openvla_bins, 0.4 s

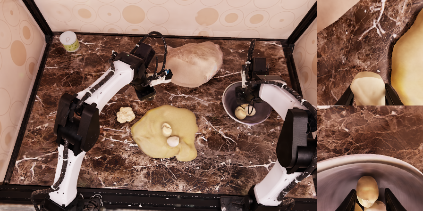R 352 -31 916, 19 13 97, 98 -10 -18, 45. L -39 -48 909, 24 34 91, 35 85 -41, 45. Camera 866, 0 -42 -91

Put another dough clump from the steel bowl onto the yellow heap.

128 130 136 128 128 128 122 128 128 128 128 128 128 117
